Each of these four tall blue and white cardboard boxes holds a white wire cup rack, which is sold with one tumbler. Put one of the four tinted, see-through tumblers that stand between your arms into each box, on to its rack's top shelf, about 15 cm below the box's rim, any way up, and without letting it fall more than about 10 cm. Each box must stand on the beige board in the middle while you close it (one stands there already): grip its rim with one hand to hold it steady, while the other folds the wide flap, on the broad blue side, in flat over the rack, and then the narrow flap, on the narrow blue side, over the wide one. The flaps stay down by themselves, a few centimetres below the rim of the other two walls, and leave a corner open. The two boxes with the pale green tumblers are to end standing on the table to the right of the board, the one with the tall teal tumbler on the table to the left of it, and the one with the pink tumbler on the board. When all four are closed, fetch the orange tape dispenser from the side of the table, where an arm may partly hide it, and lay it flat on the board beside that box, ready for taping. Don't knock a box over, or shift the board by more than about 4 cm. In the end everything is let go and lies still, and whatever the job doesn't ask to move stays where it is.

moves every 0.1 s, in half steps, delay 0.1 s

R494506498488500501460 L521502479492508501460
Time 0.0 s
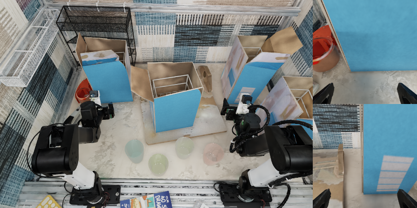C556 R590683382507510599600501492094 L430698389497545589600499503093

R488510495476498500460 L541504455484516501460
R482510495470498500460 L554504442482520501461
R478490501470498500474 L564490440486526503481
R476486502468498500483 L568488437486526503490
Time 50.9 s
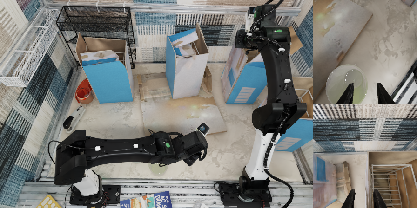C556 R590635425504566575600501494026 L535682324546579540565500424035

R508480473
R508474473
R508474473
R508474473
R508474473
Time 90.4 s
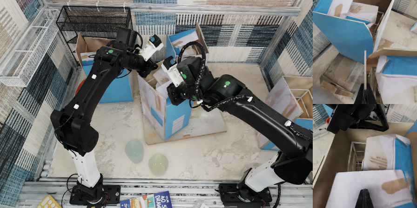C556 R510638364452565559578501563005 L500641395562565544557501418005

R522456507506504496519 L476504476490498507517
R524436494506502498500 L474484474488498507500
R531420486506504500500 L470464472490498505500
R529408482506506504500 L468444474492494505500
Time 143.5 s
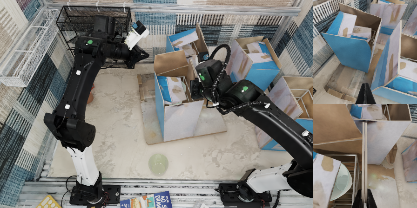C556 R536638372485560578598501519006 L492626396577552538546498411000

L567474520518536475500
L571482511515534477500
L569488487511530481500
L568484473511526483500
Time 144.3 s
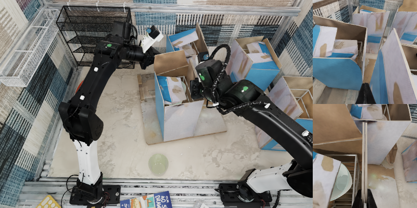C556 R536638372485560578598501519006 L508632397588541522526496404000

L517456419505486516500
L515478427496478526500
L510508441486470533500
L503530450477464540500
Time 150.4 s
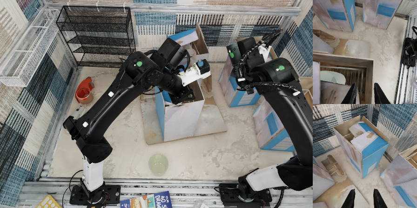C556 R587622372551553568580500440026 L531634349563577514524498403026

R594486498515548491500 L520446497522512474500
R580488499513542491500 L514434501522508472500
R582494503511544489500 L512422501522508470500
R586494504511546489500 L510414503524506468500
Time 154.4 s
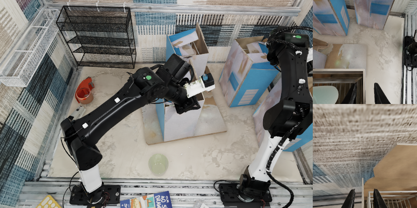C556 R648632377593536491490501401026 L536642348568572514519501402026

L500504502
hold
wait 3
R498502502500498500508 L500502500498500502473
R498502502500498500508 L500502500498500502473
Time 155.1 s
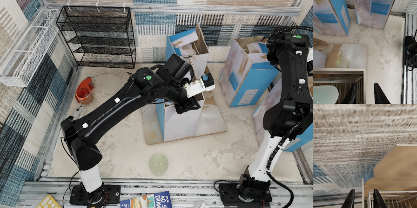C556 R648632377593536491490502401028 L536642348567572514519501402018

R498502500498500500505 L500504500498500502490
hold
hold
hold
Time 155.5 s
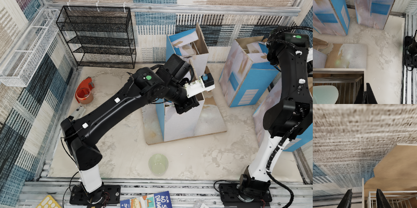C556 R648632377593536491490502401034 L536642348567573514519501402003

hold
hold
L502500502502502500498
L502498504
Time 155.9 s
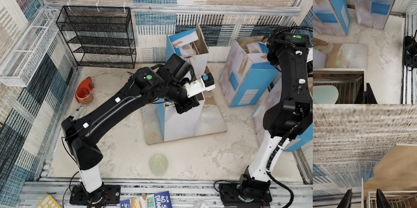C556 R648632377593536491490501401034 L536642348567573514519501402003

L500488504506500498498
L498478506510500495498
L493450509514496493498
L487420509517492489498
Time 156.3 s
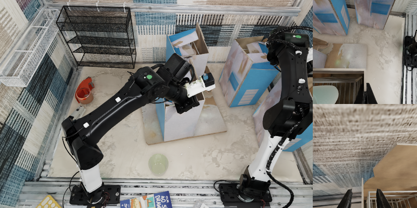C556 R648632377593536491490501401034 L536642348567573514519501402003

L489420509517492489498
L472420508517488487498
L452428501513484489498
L450438499511484491498
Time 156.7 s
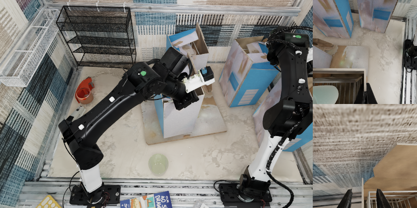C556 R648632377593536491490501401034 L534635348568571518522503403003

L431430495513484489498
L418432495515482487498
L420446499513484489498
L414460502513482491498
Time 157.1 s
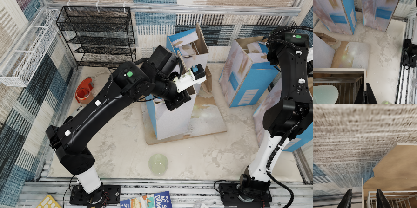C556 R648632377593536491490501401034 L525630345567571522528503404003

L416468504513484491498
L426476505512486493498
L422472509514488493498
L420472507516490493498
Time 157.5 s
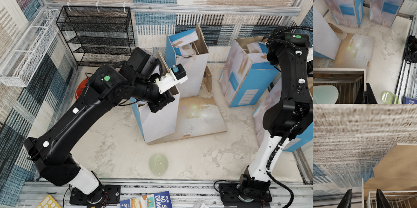C556 R648632377593536491490501401034 L512629345564572527536503407003

L428478507516494493498
L424480509516498495498
L425478513516502495498
L439480514516504495498
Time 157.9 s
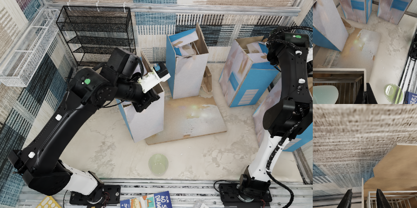C556 R648632377593536491490501401034 L499628347562571533543503410003

L441482522516506497498
L444482530518510497498
L450480533518510497498
L453480545518512497498
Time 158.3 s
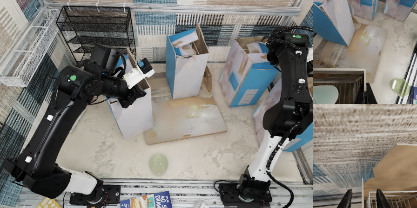C556 R648632377593536491490501401034 L487629351560572535547504412003

L459478553518516497498
L468478554518516497498
L468482560518516499498
L472482562518518497498
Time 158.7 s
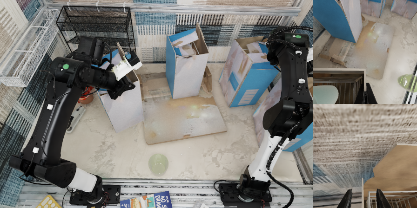C556 R648632377593536491490501401034 L479629360559573535547505412003

L476478556518516497498
L476484564518516497498
L480488565518518499498
L482488563518516497498
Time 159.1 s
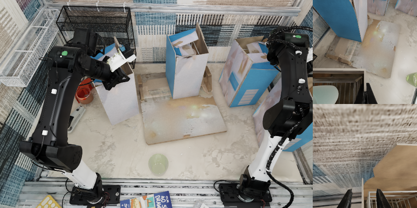C556 R648632377593536491490501401034 L473630370560573534544505410003

L485498569520516499498
L489504569520516499498
L494498557520514497498
R498506502500498506500 L497504552520512495498
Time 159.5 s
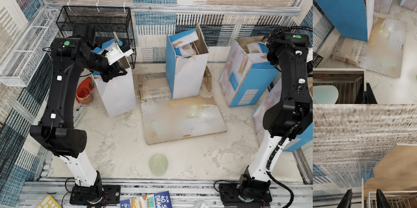C556 R648632377593536491490501401034 L470635382560573532541507409003

R496514504501496510500 L501508548520512495498
R496528504501496520500 L505512538520510493498
R496544506502494532500 L506522530516510493498
R502552504501494538500 L505524518512508493498
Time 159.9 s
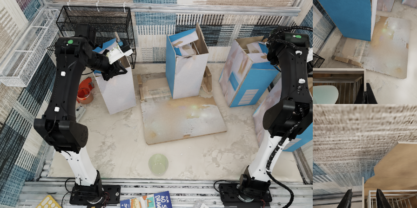C556 R648633377592539492490502400034 L469639386561573531539506408003

R508554501501496538500 L505506510514506493498
R508552501498496534500 L505490508518506493498
R504548504498496530500 L504482504516504493498
R500542506498496528500 L504484504512504493498
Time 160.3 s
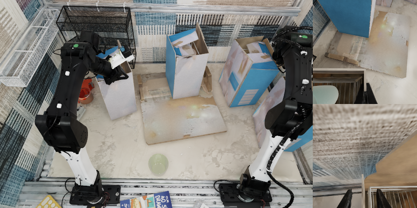C556 R650638377586551493490503401034 L469646386561575527539502408003

R500536504500496526500 L504490502508504493498
R502534502500496524500 L504496500506502494498
R502534500497496522500 L504500498502502494498
R500532500497496520500 L504504496500502494498
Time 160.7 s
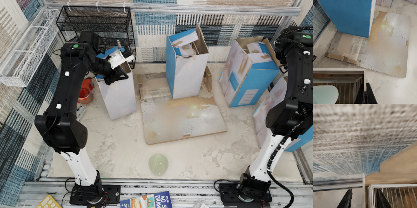C556 R651641377581558493490503401034 L469646386561575527539502408003

R498526502497496516500 L504504498500502494498
R496522502497496514500 L504504498500502494498
R496520502497496512500 L504504498500502494498
R498516502497498510500 L504504498500502494498
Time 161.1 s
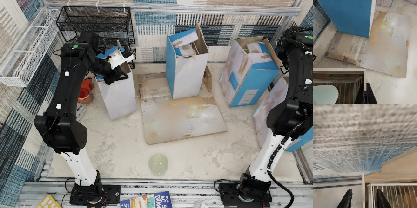C556 R651643377579561494490502401034 L469646386561575527539502408003

R500514502497498508500 L504504498500502494498
R500512502498498506500 L504504498
R498510500 L506504498
R498506498 L506504500
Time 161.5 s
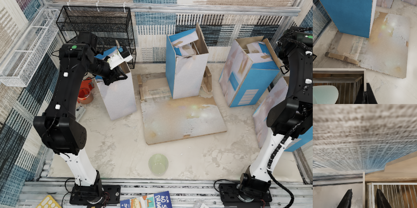C556 R651644377577564494491501400034 L468646386562574528540501408003

L508504499
R500496498 L508504499
R500492498 L508504499
R500490498 L508504499
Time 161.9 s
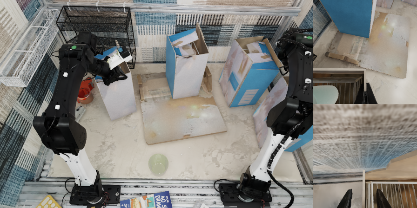C556 R650646377576565493491499400034 L468646386562573528540501408003

R500492498 L508504499
R500490498 L508504499
R500492498 L508504499
R500490496 L508504499
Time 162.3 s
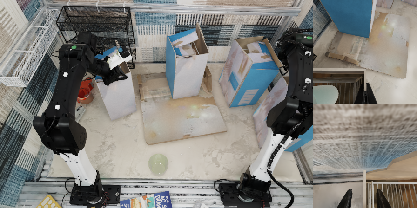C556 R651646377576565493491499400034 L468646386562573528540501408003

R500492496 L508504499
R500494498 L508504499
L508504499
L508504499
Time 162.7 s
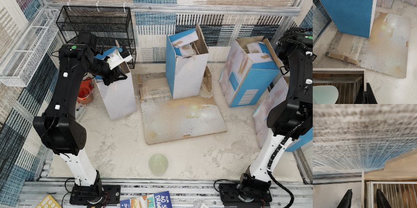C556 R650645377576565494491501400034 L468646386562573528540501408003

L508502499
R502502500498500500466 L501496492500502498524
R502502500498500500466 L497490484500502496524
R502502500498500500487 L493470480500502496517
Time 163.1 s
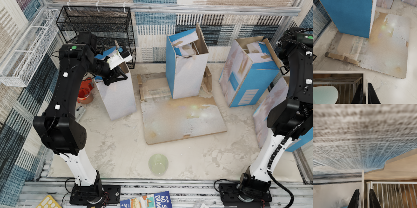C556 R651645377576564494492501400002 L468647385562573527540500408024

R500502500 L489448479502502494500
R502502498 L483428481506500494500
R502502498 L479426487506500494500
R504490494492496497499 L481438487504494494500
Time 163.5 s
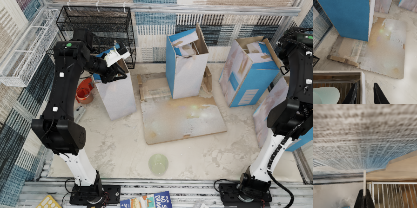C556 R651645377576564494492501400003 L467639384565570530539503408025

R503478490490494495499 L483446487502490494500
R493458490492484495499 L497466456500484496500
R485438491493476492499 L509472431502480496500
R483442491493476492499 L511476431502482498500
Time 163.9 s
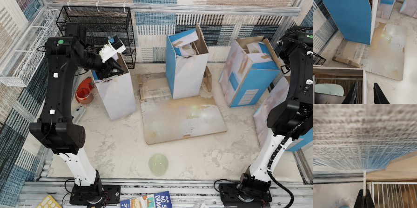C556 R650643377577564495495498400003 L466634380565568533544501410025

R467436488500472494499 L518476435508482501500
R453438489502468494499 L523494446508482503500
R439446494502464496499 L524524440500480504500
R448460499502468498499 L515516457502480504500
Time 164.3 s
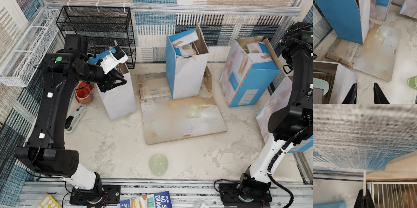C556 R647636374578563503505498400003 L470633368565567536547501412025

R448472501500468498499 L514512463506478504500
R446480502500466498499 L516516463508478505500
R434482498498460498499 L523528452504480506500
R446476502502466498499 L514516469506482506500
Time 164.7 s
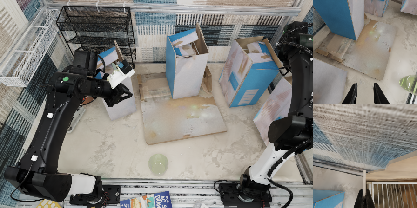C556 R637632372576563515522497402003 L476641356562570537551500414025

R446474500504466498499 L510516473506480504500
R444480500504464498499 L514524473506478504500
R434488498502458498499 L521534460504480504500
R426486499504454498499 L523532458504480504500
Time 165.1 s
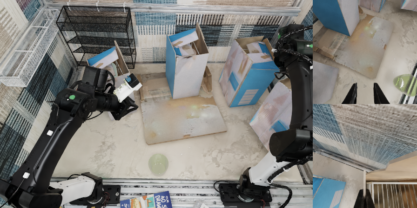C556 R629631370573563526537497407003 L481648347560572536553499415025

R426482499506452498499 L522528464506476502500
R434484502506456498499 L516524475506476502500
R432486503504454498499 L517524477506476502500
R428490503504452498499 L519524477506476500500
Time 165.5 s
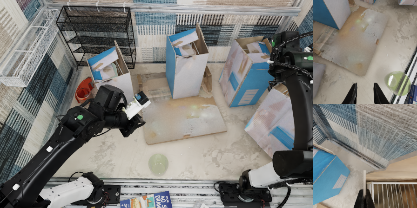C556 R620629368567563540553498415003 L486654338558573536554499416025

R438492504504456498499 L515518483506478500500
R434490502506452498499 L517520481506478500500
R428486501506448498499 L521520481506476498500
R438488506506456498499 L515512489508480497500
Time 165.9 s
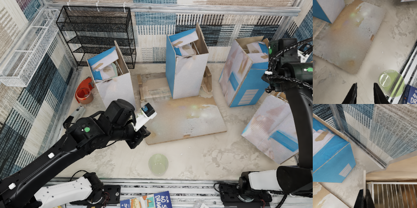C556 R611630365557564552569497427003 L491661330555575535556498417025

R434486506508454497499 L513512489506478498500
R430488505508450497499 L515510489508478495500
R414488500506440498499 L522518476506480498500
R410482498508436499499 L524522476506480498500
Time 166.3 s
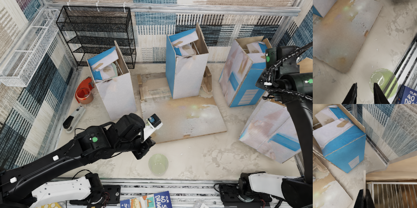C556 R602630363545564562582497444003 L495667323553577535557497418025

R410478498510436499499 L521518485506478496500
R408482498510434499499 L521518489506478498500
R404482498510434499499 L519518491506480498500
R402482500512434499499 L522514493508480497500
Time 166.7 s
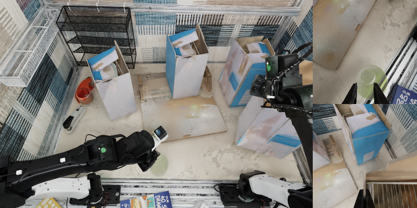C556 R590629359525564572595498469003 L499673315552579534558497419025

R402478499512434499499 L518512495508482497500
R402478499514432499499 L518510497508482497500
R402476497514432501499 L516508499508482497500
R401476495516432501499 L514508499508484497500
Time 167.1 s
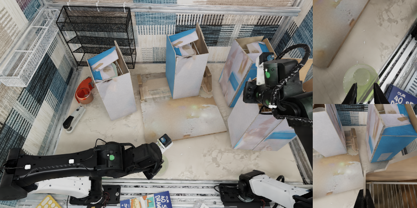C556 R578628356503564576600498498003 L502678310550580534560497420025

R399474495516432501499 L512506501508486497500
R397472495516432503499 L510504503508486497500
R399472495518430503499 L508500505508486497500
R399470493518430503499 L509500507510488497500
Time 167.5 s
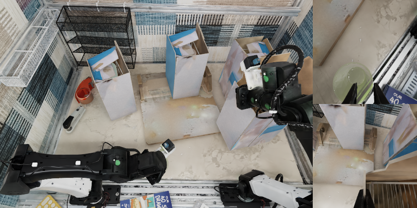C556 R566628353481565574596498526003 L504681307549581533561496421025

R399470493518430503499 L507498510510488499500
R397468493518428503499 L505498510510488499500
R400468497520428505499 L505496512510488499500
R401462495522428507499 L505492512510490497500
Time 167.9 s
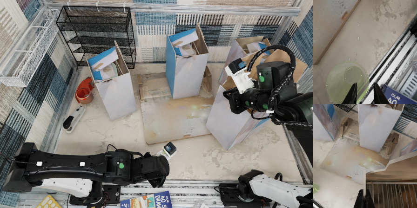C556 R555629350461566565585498553003 L505683305547582533562496421025

R403456492525428508499 L503492514510490497500
R401452491525426508499 L503492514512490497500
R403454490525426508499 L503492514512490497500
R405458488523426509499 L501494516512492499500
